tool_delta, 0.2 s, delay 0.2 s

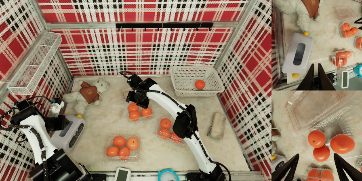R 0 771 526, -19 96 22, 93 25 -26, 89. L -349 680 347, 27 86 44, 96 -27 -6, 12. Camera 890, 0 77 64, 100 0 0

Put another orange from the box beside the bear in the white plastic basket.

R500498545500500511501 L500500500500500500499
